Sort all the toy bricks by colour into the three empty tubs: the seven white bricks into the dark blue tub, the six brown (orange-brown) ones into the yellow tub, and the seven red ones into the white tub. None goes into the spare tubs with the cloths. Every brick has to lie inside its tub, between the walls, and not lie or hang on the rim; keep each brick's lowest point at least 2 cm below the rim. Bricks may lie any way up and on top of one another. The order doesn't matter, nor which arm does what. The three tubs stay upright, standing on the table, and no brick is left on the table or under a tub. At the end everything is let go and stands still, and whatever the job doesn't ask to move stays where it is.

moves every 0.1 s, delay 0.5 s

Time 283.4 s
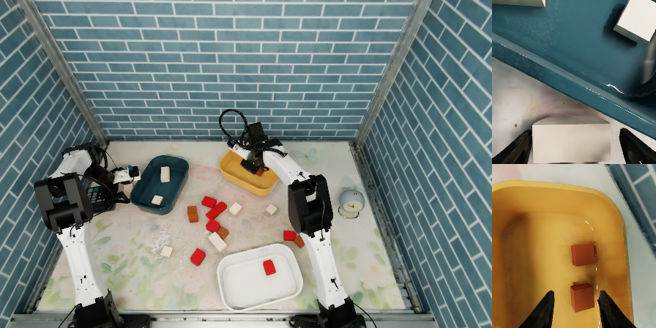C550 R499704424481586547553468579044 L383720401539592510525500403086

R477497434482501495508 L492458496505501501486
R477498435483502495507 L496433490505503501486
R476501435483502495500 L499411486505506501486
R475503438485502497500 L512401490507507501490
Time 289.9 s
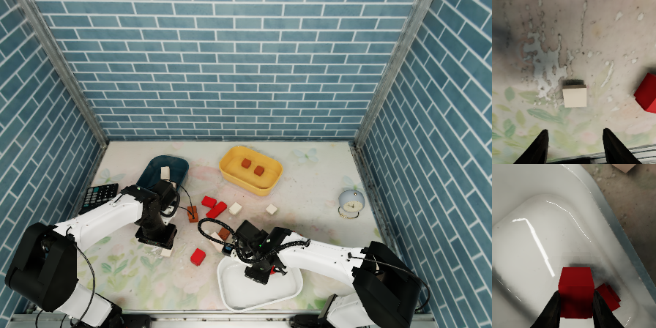C550 R504714324485598509532496595030 L431708343498600495597501475054

R494497503503499503490 L499502501503498500500
R495497502502499503490
R498497500 L500499502
R500498499 L500497503
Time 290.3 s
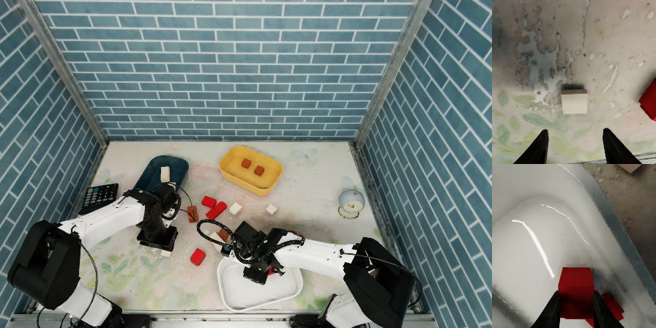C550 R503716325485598509532496595030 L431711343498600495597501476054

R500498499 L500497502
R501498499
R501498499
R501498499
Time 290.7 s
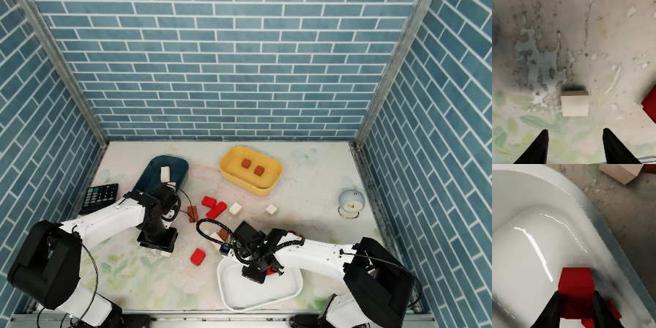C550 R501716326482598511532495594030 L431712342498600496598501478054

hold
hold
hold
hold
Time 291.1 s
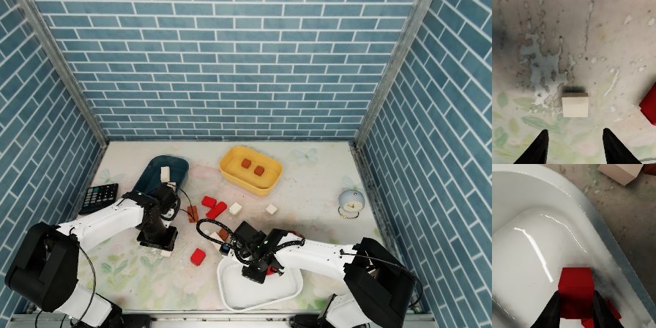C550 R501716326482598512532495595030 L431711343499600498598501479054

hold
R501500500500500499515 L503510506502500499500
R500499500500501499515 L507519512505500498500
R505481497499500499511 L506527509503500498500
